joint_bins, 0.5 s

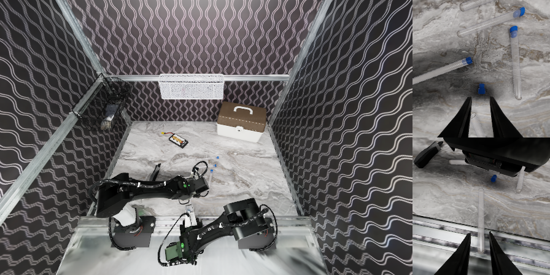R joints 107 109 65 -53 46 100, 23 17 49, 70 13 -70, 18 -98 -1, 30. L joints -70 96 56 -33 -24 -53, 180 10 52, 47 -10 -88, -22 -97 0, 31. Camera -135 -57 891, 63 0 -78, 0 -100 0

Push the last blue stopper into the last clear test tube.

128 138 123 140 127 130 82 129 135 118 147 131 132 82
